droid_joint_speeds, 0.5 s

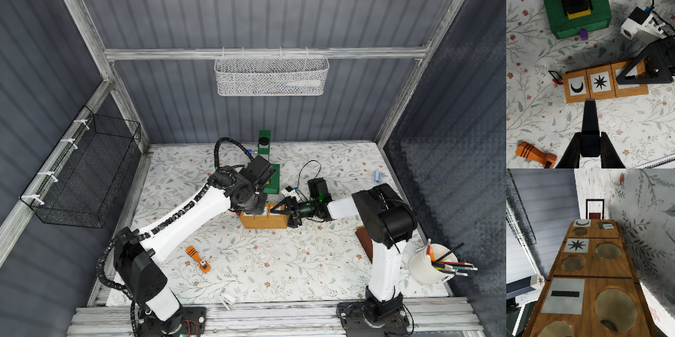R joints 18 117 51 20 -71 52, 313 -32 70, -9 97 -23, -9 -23 -97, 71. L joints -46 95 93 -67 -10 -24, 280 55 210, 36 -13 -92, -34 -94 0, 17. Camera -122 54 880, 63 -1 -77, -2 -100 -1

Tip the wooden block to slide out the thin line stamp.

[-0.01, 0.15, -0.18, 1.11, -0.02, 1.23, 0.69, 0.00, 0.00, 0.00, 0.00, 0.00, 0.00, 1.00]
